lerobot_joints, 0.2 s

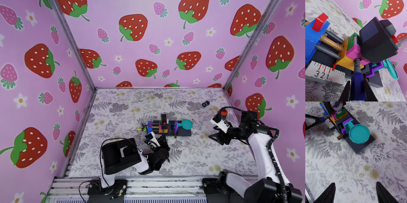R joints -18 61 52 -63 -39 -63, 231 -272 182, 42 52 -74, 77 -63 -1, 63. L joints -69 109 29 57 -51 -63, 254 1 77, 93 -27 -24, -2 -71 70, 19. Camera -123 66 883, 64 0 -77, -1 -100 0
{"right_j1.pos": -18.0, "right_j2.pos": 61.5, "right_j3.pos": 52.5, "right_j4.pos": -63.4, "right_j5.pos": -38.6, "right_j6.pos": -62.8, "right_grip.pos": 68, "left_j1.pos": -69.3, "left_j2.pos": 109.0, "left_j3.pos": 29.5, "left_j4.pos": 57.2, "left_j5.pos": -51.5, "left_j6.pos": -63.5, "left_grip.pos": 21}

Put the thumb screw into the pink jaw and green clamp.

{"right_j1.pos": -18.0, "right_j2.pos": 61.5, "right_j3.pos": 52.5, "right_j4.pos": -63.4, "right_j5.pos": -38.6, "right_j6.pos": -62.8, "right_grip.pos": 68, "left_j1.pos": -69.3, "left_j2.pos": 109.0, "left_j3.pos": 29.4, "left_j4.pos": 57.3, "left_j5.pos": -51.5, "left_j6.pos": -63.5, "left_grip.pos": 49}
